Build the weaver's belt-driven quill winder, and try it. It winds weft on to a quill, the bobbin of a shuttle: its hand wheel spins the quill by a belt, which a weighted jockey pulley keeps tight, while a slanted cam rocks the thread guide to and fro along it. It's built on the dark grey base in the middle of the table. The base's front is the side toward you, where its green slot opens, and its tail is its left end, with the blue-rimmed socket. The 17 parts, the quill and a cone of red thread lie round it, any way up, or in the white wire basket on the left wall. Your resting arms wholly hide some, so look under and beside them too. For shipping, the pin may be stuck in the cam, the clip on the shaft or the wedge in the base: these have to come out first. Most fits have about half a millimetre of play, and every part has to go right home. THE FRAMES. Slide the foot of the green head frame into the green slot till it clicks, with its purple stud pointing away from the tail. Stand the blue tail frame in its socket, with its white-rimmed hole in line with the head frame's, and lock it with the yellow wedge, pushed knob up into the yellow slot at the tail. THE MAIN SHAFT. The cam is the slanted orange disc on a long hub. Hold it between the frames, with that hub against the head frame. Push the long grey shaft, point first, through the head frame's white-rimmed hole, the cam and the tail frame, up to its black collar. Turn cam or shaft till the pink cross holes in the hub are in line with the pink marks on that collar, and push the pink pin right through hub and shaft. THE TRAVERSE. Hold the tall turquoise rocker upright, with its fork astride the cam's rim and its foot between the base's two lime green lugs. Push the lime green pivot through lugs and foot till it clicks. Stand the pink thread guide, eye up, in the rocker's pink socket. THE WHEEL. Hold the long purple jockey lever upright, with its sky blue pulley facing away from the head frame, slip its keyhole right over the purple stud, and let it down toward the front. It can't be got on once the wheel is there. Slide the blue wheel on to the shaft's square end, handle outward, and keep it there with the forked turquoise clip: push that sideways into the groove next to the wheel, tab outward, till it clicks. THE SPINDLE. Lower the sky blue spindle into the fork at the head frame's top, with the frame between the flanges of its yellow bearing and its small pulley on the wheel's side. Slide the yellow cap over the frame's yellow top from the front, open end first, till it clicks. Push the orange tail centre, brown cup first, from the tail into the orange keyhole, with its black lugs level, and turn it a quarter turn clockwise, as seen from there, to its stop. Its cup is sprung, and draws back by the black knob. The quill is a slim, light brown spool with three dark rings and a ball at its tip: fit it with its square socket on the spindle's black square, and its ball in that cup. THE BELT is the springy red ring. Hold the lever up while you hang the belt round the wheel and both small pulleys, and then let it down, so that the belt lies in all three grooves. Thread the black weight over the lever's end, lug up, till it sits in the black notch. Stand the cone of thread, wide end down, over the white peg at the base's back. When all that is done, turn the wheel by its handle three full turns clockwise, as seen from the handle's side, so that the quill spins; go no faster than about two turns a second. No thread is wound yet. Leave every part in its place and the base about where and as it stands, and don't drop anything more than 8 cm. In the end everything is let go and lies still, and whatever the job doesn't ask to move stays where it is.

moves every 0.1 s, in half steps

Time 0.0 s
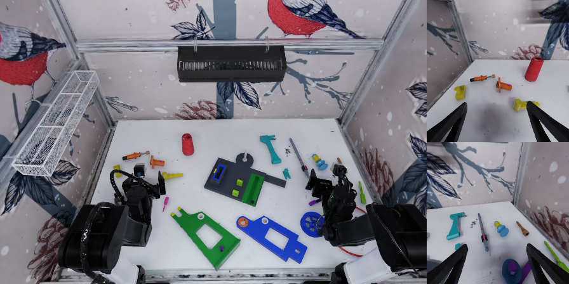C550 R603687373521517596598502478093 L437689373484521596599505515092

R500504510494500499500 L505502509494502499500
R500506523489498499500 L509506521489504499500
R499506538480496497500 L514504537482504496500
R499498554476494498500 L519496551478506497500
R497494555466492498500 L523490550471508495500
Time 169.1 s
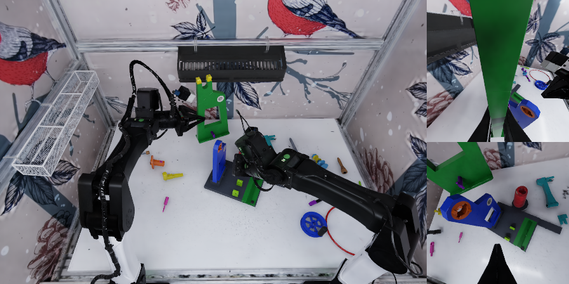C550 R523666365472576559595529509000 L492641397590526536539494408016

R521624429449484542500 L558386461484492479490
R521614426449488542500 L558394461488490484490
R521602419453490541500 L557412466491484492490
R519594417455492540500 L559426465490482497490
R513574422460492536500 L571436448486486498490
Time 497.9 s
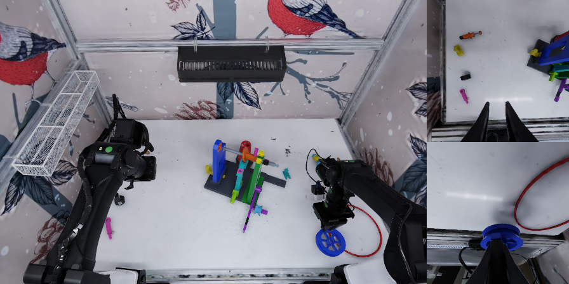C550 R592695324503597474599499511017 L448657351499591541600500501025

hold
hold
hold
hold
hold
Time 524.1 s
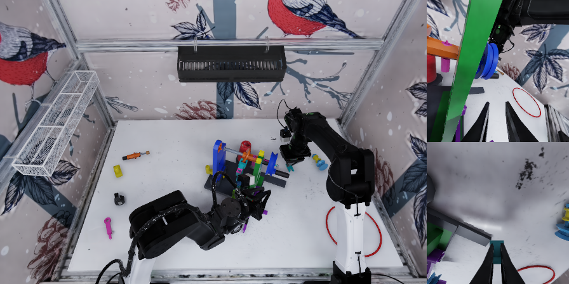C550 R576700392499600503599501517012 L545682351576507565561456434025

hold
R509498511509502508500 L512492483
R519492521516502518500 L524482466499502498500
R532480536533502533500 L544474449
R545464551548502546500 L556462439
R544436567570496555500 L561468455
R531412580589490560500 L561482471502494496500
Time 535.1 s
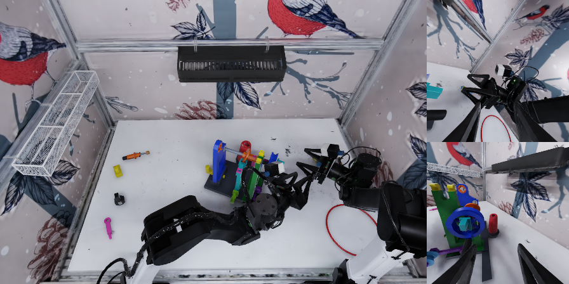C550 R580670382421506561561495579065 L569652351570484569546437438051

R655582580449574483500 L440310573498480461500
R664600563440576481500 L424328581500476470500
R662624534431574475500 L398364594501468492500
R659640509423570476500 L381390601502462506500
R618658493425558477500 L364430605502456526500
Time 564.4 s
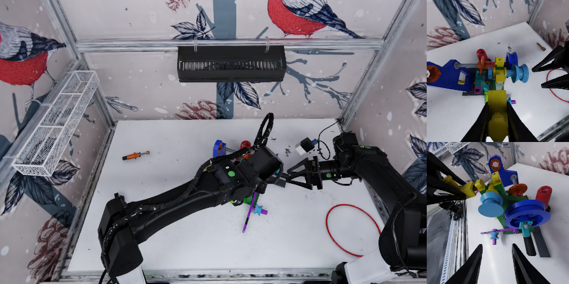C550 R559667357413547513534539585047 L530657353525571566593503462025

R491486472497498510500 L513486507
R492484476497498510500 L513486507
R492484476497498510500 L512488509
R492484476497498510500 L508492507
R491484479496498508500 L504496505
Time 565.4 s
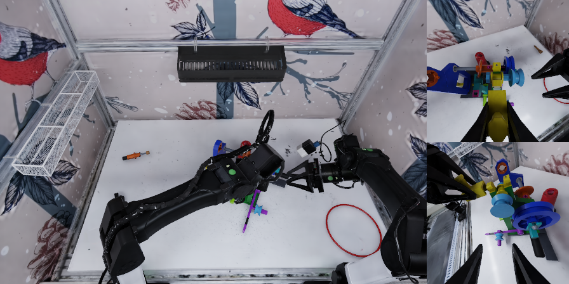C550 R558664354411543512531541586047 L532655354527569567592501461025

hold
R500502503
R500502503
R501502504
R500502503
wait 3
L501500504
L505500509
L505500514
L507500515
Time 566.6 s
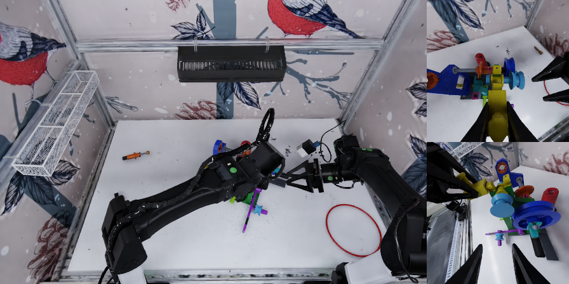C550 R558665354411543512531541586047 L533655356527569567592501462025

L505500514
L505500514
L505500509
L501498504
hold
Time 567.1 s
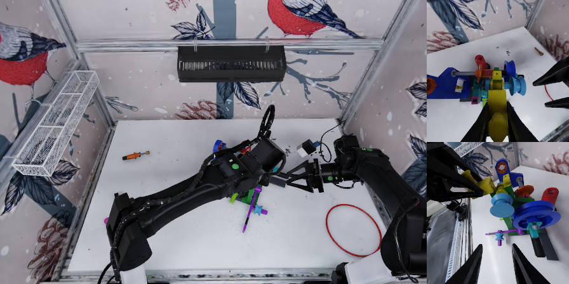C550 R558665354411543512531541586047 L534655358527569567592501462025

hold
hold
L502498506
L505498514
L507498520
L507500520
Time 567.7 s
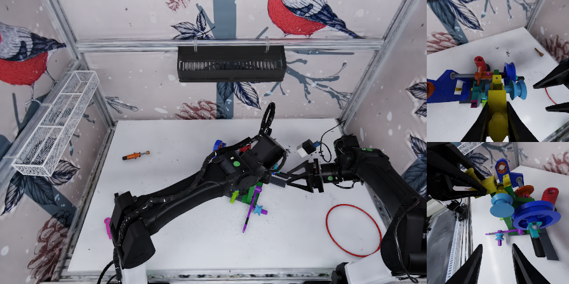C550 R558665354411543512531542586047 L535655360527570566592501462025

L504500512
L504498512
L505500514
L505500514
L505500514
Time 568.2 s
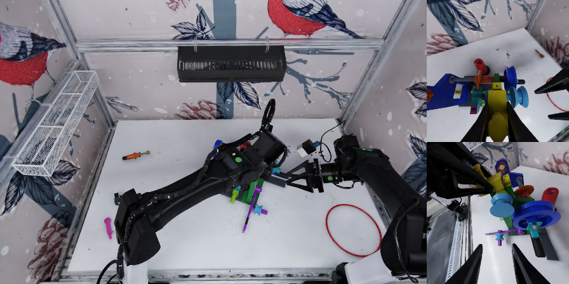C550 R558665354411543512531542586047 L536655363527570567592501462025

L505500514
L504500512
L502500506
hold
hold
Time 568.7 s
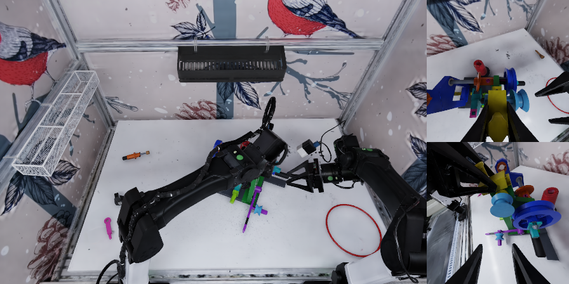C550 R558665354411543512531541586047 L536655364527570566592501461025

hold
L502500506
L504498512502498499500
L506496518
L507494522505496496500
L506492521506496495500
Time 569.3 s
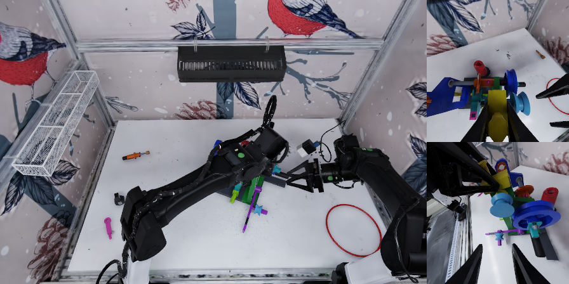C550 R558665354411543512531541586047 L537655366527570566592501462025

L503494513506498495500
L503492510505498496500
L503494510505498496500
L503494510505498496500
L503492510505498496500
L503494510505498496500
L502494509505498496500
L502494509505498496500
L502494509505498496500
L502494509505498496500
L502494509505498496500
L503494508505498496500
L503494508505498496500
L501496504503498498500
L501500502502500499500
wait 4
L501498502502500499520
L501500502502500499520
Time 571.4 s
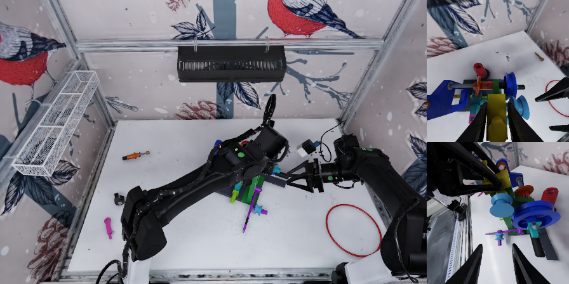C550 R558665354411543512531541586047 L538653368529567568593499462038

L498504497498500501512
L492518483492500509500
L489522479491502512500
L489522479491502512500
L488520484492500509500
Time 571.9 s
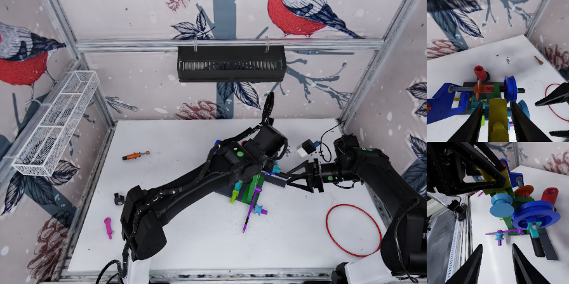C550 R558665354411543512531541586047 L538653368528567569593499463044

L490514487493500508500
L494508492496500505500
L498502494
hold
L503496498
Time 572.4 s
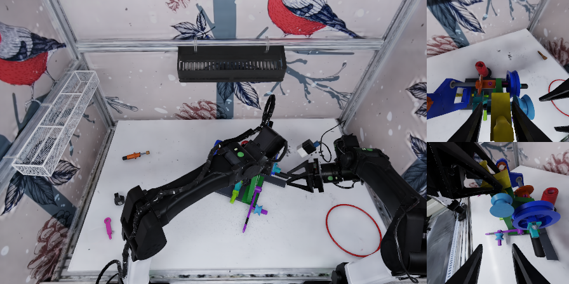C550 R558665354411543512531541586047 L536655367526570567593502463044

L503496500
L501496502
L502496503
L502496503
L502496503
L501496502
L502496503
R515508519495506494481 L500486490
R526518538492512486481 L499476478
R552534568482522473490 L490462465500500497486
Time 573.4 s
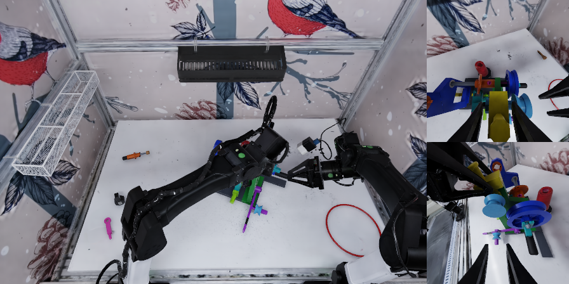C550 R561666358413547514535541584029 L537655366525570567593502462041

R571546586478530464500 L482446453500500497486
R599560603470538455500 L459424450502494493492
R617572607467544450500 L444404450503490488500
R635580600463550448500 L428402462507472477500
R645586593461554446500 L415410477511458469500
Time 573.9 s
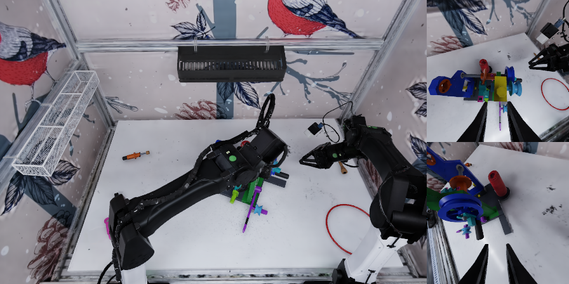C550 R581676380433571524565539565029 L531644358526567570595497468031

R656586582461558446500 L405432498515440461500
R661584575463560445500 L399456510516430455500
R669582562464560447500 L399474530517428454500
R673582554467562447500 L400482547520430454500
R670578538469560450500 L396506575514448479500
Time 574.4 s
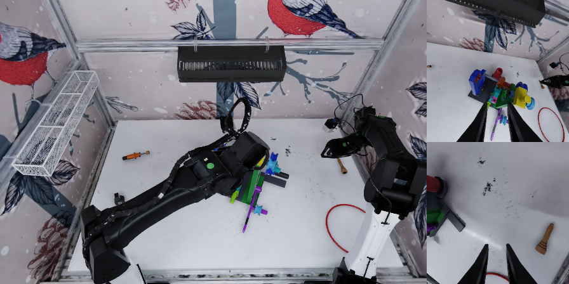C550 R613691397469591526593523529029 L514639361510556582597477504031

R664574526471558452500 L393526597507466502500
R637566514476550458500 L396548605497488525500
R613558506480542465500 L404566602488506540500
R574554501485528477500 L421580591477522545500
R548550503491518485500 L432590582471532548500
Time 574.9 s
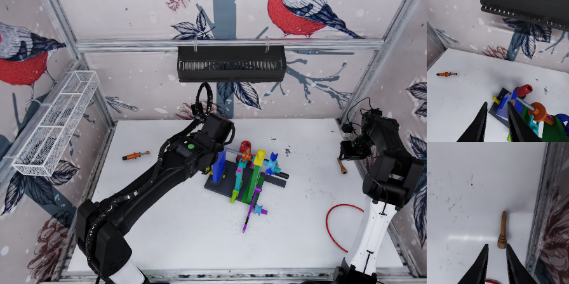C550 R635702400495598519600505501029 L490648382490559580598493518031

R525536503494510489500 L433598577467544548500
R515522503498506491500 L430600574464552548500
R511512504501504494500 L418606573461566550500
R510510503 L412612573459576549500
R507512500 L403614567461586545500
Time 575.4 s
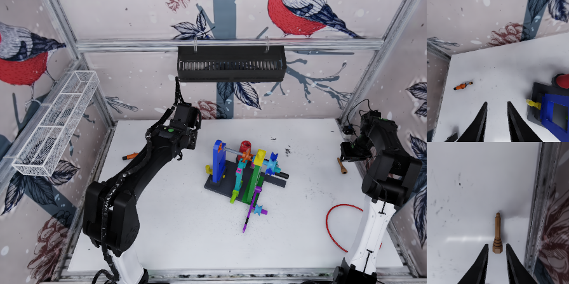C550 R637705400498598518600502498029 L467667397488573567597524491031

R504512499 L398612561464592538500
R504512499 L394604549472598532500
R502510496 L392594543479602526500
R500506497 L389580532490602520500
R500506497 L388570528498602514500
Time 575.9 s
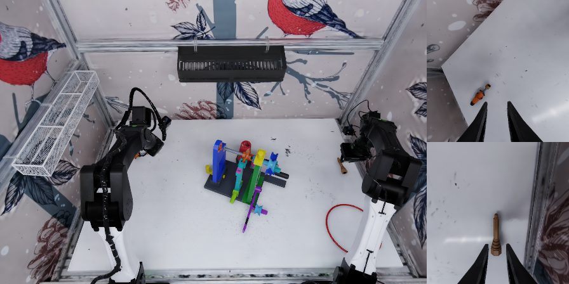C550 R638706400500598518600501497029 L436689404499586552576534444031

L394560516510598510500
L402552510516594505500
L422540500521584504500
L439532499524574502500
L456522499526564501500
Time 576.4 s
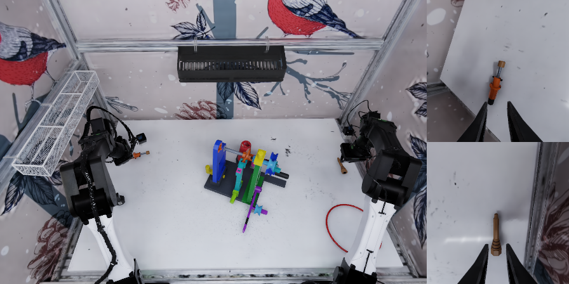C550 R638706400500598518600501497029 L411701403515584551544541420031

L462516499526558498500
L472516504523548497500
L480522507522540496500
L507526515517530492500
L525530523513524490500
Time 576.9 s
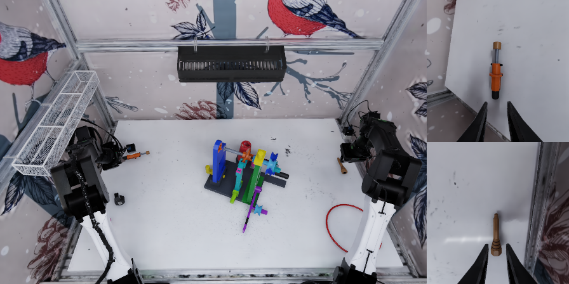C550 R638706400500598518600501497029 L402706404523580555526549417031

L529518521510518490500
L523506517508512491500
L521496511507510490500
L522494509507510490500
L520496507504510489500
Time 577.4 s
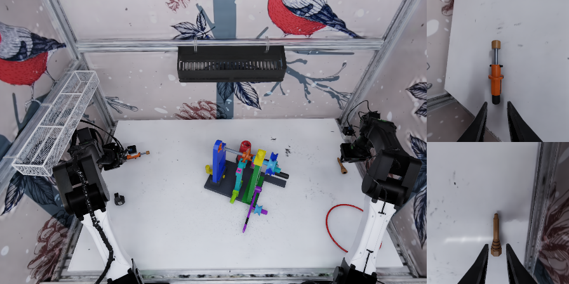C550 R638706400500598518600501497029 L402708405525579556524551417031

L519496505504510489500
L518498504503508490500
L518504497500506490500
L512506496498504494500
L508506494
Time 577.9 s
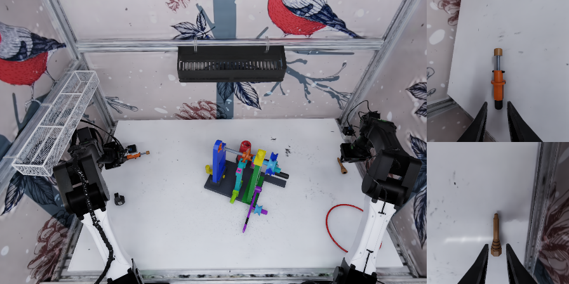C550 R638706400500598518600501497029 L405707407530577557523552418031

L504504495
hold
hold
hold
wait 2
R495510504500500500493 L503508508
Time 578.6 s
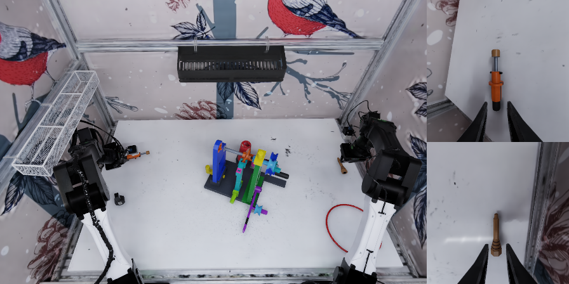C550 R638706400500598518600501497027 L405708406531577556523551417031

R493522508498500501493 L505516514
R495520506 L505516514
R496524508 L502518516
R497518512 L499514518502494503500
R497516515 L496512521504494502500
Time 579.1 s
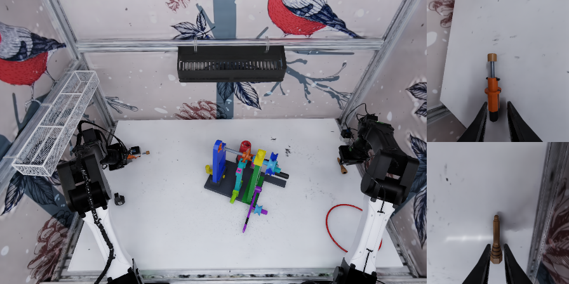C550 R638710400499599516600502497022 L408711407532577555522550416031

R497516512 L495510519504494502500
R496520511 L493514518502494503500
R493522508 L492514516502494503500
R493526508 L493512518502494503500
R492526506 L493512518502494503500
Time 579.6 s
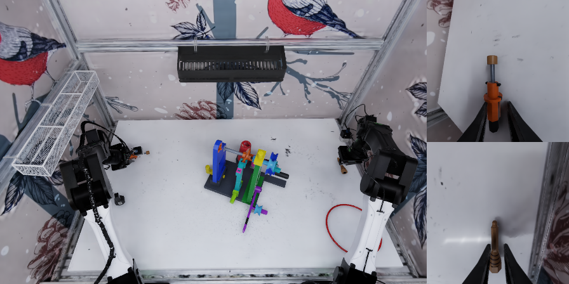C550 R638712401499599517600501497022 L409713409533577555522551417031

R491520505 L492508516501494504500
R491516502 L490504513501494504500
R491510502 L489502509501494504500
R491510502 L488504507501494504500
R491508502 L486504505501494504500
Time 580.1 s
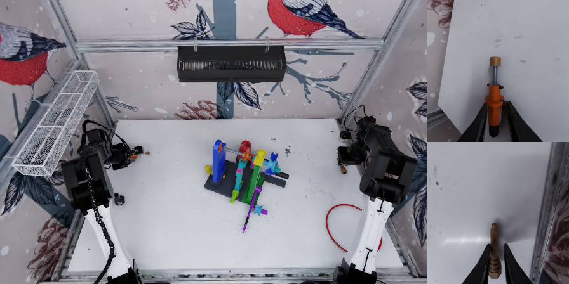C550 R638714402499599517600501497022 L409714410532576556522551417031

R491508502 L486502505501494504500
R491508502 L488504504500494503500
R494504502 L492504503
L494504502
L496502501
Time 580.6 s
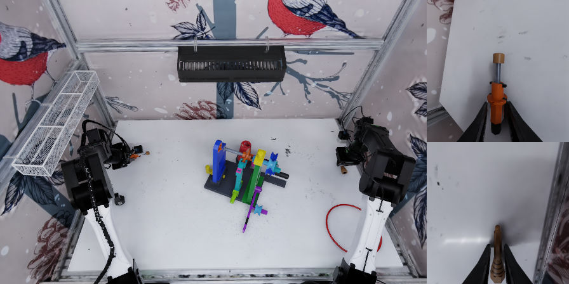C550 R637715402499599517600501497022 L408714411530577557523552418031

L497504500
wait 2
L500504500
L500504500
R502500499500500500486 L502506499500502500484
R502500499500500500486 L500506497500502500484
R502500499500500500493 L502502499500502500492
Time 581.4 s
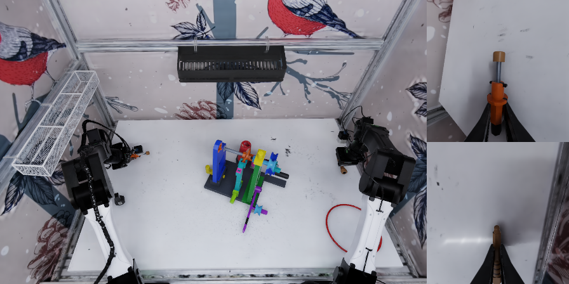C550 R637715402499599517600501497010 L408714411530577557524552418021

L503500498500502500494
L503500498500502500494
L502500499500502500495
L502500499500502500505
hold
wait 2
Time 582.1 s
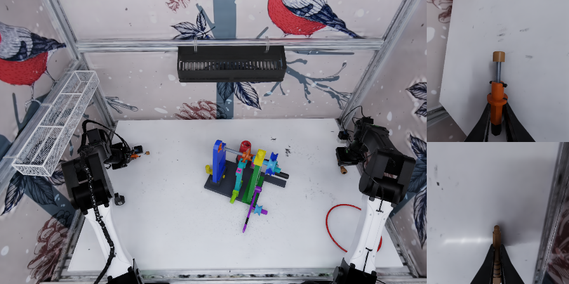C550 R637715402499599517600501497010 L408714411530577557523552418021

R500484500 L502486499
R499468498 L502470499
R500448497 L503450498
R500426500 L502428499
R502416503 L500418503
R501418504 L499408506507500502500
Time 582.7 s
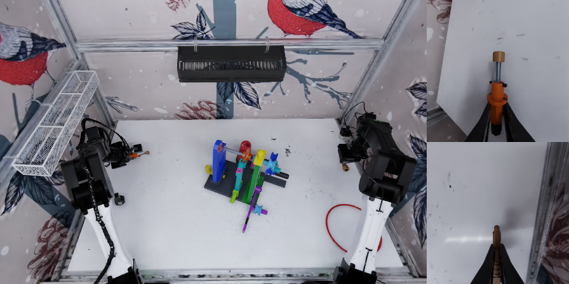C550 R637709402499599516600502497010 L408712410531579553523548415021

R499442498 L499416506507500502500
R499456496 L499424506510500503500
R499464498 L498430507511500504500
R501464502 L498434507511500504500
R502464506 L496434508514500505500
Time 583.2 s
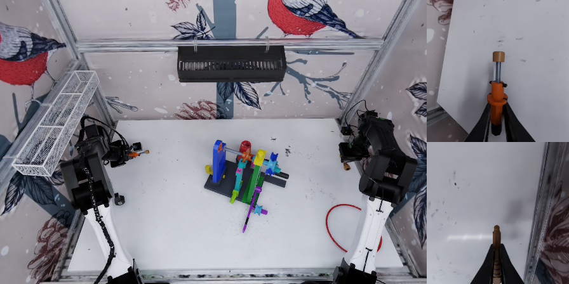C550 R637707401498599514600502497010 L408710410532579552524546415021

R503464508506500498500 L496434511514500505500
R503468508506500498500 L496438511514500505500
R501476504 L499456508510500503500
R500484500 L499480506
R500486500
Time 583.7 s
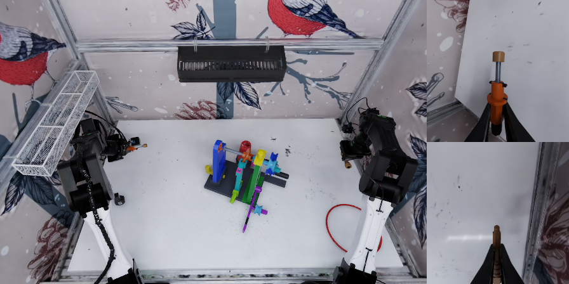C550 R637704401499599515600502497010 L408701411530577557522552418021

R501486502 L502508499
R502488503 L502508499
R501490504 L502508499
R500496503 L502508499
L502508499
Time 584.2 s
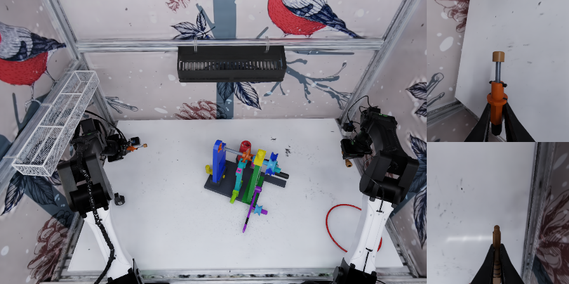C550 R637702402499599517600501497010 L408701411530577557522552418021

L503508500
L503508500
L502508499
L500508500
R480492507504498505500 L517506502496502498500
R462482516507496510500 L532504503496506498500
R428462528513490517500 L548502503494510499500
R396446539517486525500 L560500506493512500500
R366426545522482531500 L572496505491514502500
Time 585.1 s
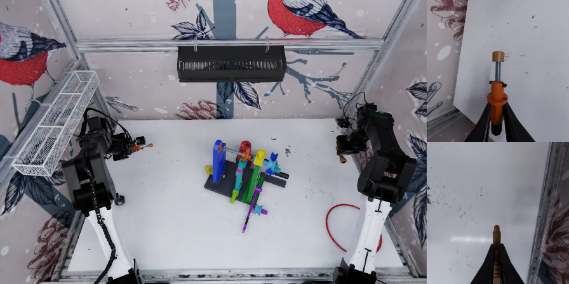C550 R628698406491597522600509502010 L415701412533577554518551416021

R347412544525480539500 L576492504491516502500
R336404530523478543500 L595486495488520504500
R333400522521476547500 L611478490486522505500
R333398512519474548500 L628458480487528510500
R332398501516472551500 L638438470491530512500
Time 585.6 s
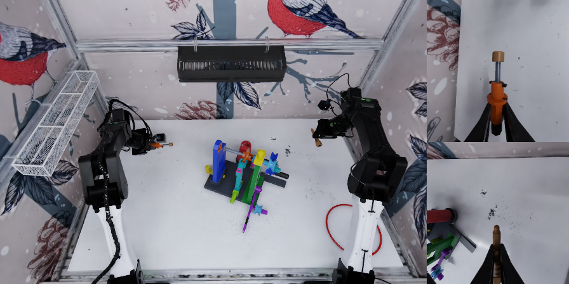C550 R598679413465587534593530521010 L439697413542580543504545411021

R331400486513472550500 L631410454497530515500
R332396478512470551500 L621384445503528518500
R332398465512468551500 L605360437512526519500
R333400457509466551500 L596354431516526518500
R336416444506464551500 L580368423516524518500
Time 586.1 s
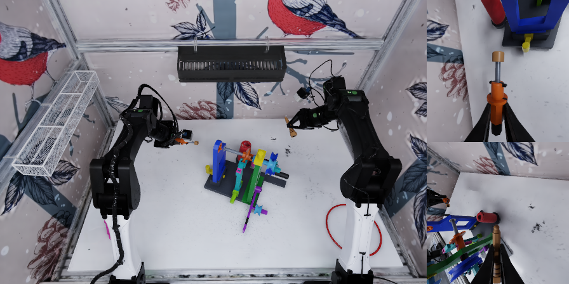C550 R567660408436570531576551541010 L467677403546581536483548414021

R338434437505462549500 L569384422513520517500
R356470434503464543500 L552412427509516515500
R374492438502468539500 L540432437508512514500
R403508449503476530500 L531456451507506512500
R424514460505480524500 L525472463506502511500
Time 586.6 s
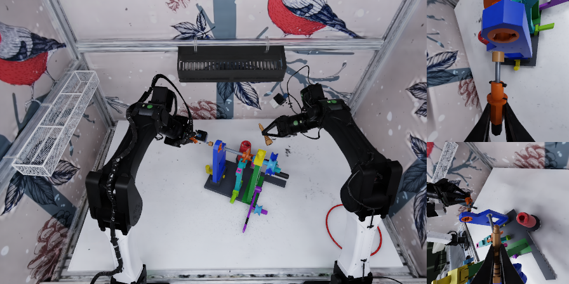C550 R542656393418555515554566553010 L480662392547581535471552420021

R446512473509486518500 L510484477505498509500
R458510482509488515500 L497496487502496509500
R473506491507492512500 L487500493500494507500
R480500500507494510500 L488498494500494507500
R485500504503496508500 L488498494500494507500
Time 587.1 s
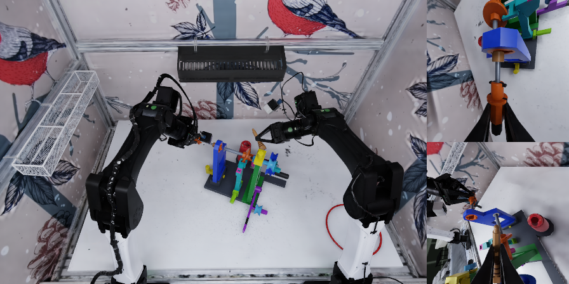C550 R537658389414550513548567557010 L483661390546581536470552420021

R488502501502496506500 L488498494500496507500
R489502499501496504500 L488498494501496504500
R489504499501496504500 L491496495
R489504499 L496494495
R492506499 L500496500
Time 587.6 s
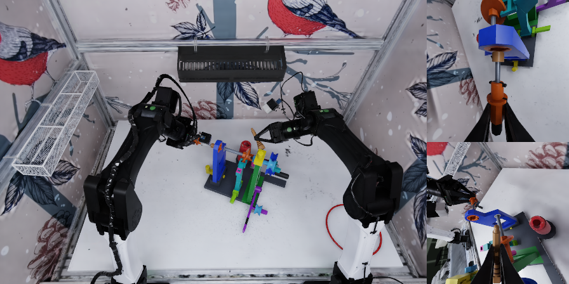C550 R536657389413548513546567558010 L481660389544582537470552420021

R494506499
R498506501
R501506502
R501504502
R501504502
R501504502
R501504502
R501504502
R501504502
R501504502
R501504502
R500504500 L503500500502502499500
R500504500 L504502499
L509502498503504498500
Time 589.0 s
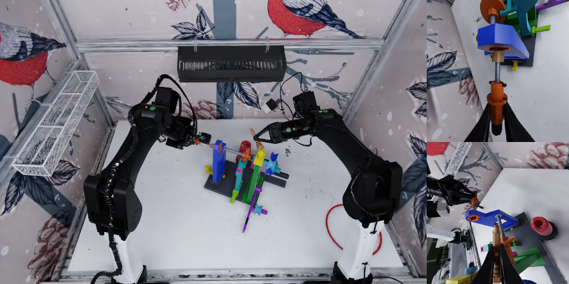C550 R535657389413548512545567559010 L481661389544582536470551420020

L512498496505504496500
L516492495505504496500
L521486494505502496500
L521480494508502497500
L515482496506502498500
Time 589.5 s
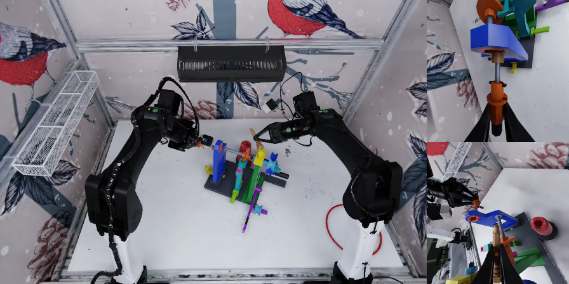C550 R535657389413548512545567559010 L482663389544583536469551420020

L510482497506502498500
L512482499505502496500
L512482499505502496500
L512482499505502496500
L512482499505502496500
L509484498505502496500
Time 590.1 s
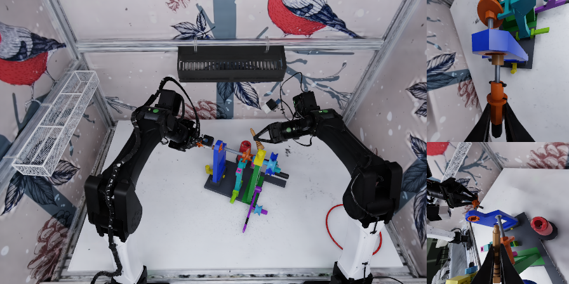C550 R535657389413548512545567558010 L483662388544582536469552420020

L506486501
L504490502
L504496502
hold
L497504502
